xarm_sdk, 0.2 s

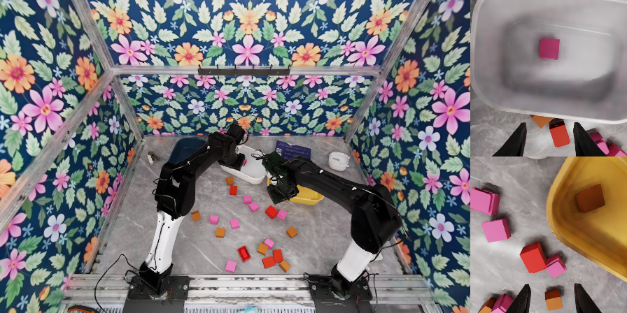R 293 -125 109, 18 -1 -98, 36 -93 8, 45. L 459 52 108, 33 -17 -93, -39 -92 3, 52. Camera -152 50 875, 65 0 -76, 0 -100 0
right.set_servo_cartesian([292.5, -125.0, 108.8, 175.6, -9.1, 21.8])
right.set_gripper_position(401)
left.set_servo_cartesian([459.0, 51.8, 108.1, 178.4, -21.5, -22.7])
left.set_gripper_position(462)

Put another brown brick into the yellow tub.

right.set_servo_cartesian([258.7, -108.7, 117.6, 177.0, -15.3, 8.6])
right.set_gripper_position(397)
left.set_servo_cartesian([409.0, 71.5, 119.4, 178.6, -17.3, -18.9])
left.set_gripper_position(460)
